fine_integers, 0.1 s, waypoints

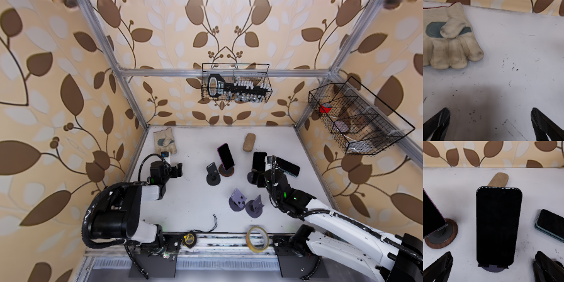R 288 -181 154, 87 2 -50, 2 -100 -1, 92. L 368 291 61, 84 -10 -54, -5 -99 12, 93. Camera -61 63 802, 64 1 -77, 1 -100 0
28812,-18136,15382,-27018,-273,-15663,9199,36823,29094,6143,26535,239,14366,9320

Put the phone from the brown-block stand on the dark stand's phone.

29331,-18522,15554,-26948,279,-16024,9298,36831,29098,6155,26536,235,14373,9320
